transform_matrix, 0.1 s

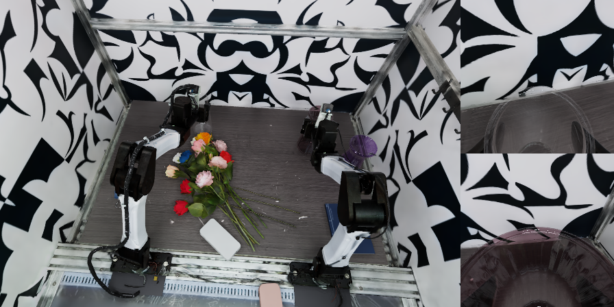R 538 -314 177, 95 -14 -27, -14 -99 3, 78. L 603 163 165, 92 -22 -32, -23 -97 1, 66. Camera -121 -2 928, 54 3 -84, 6 -100 1
right matrix: 0.274 -0.138 0.952 0.538 -0.009 -0.990 -0.141 -0.314 0.962 0.030 -0.273 0.177; gripper: 0.078
left matrix: 0.317 -0.233 0.919 0.603 -0.066 -0.972 -0.224 0.163 0.946 0.010 -0.324 0.165; gripper: 0.066

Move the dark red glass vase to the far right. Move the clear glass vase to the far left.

right matrix: 0.238 -0.164 0.957 0.540 -0.023 -0.986 -0.164 -0.322 0.971 0.017 -0.239 0.170; gripper: 0.036
left matrix: 0.266 -0.234 0.935 0.605 -0.057 -0.972 -0.227 0.160 0.962 0.007 -0.272 0.166; gripper: 0.024
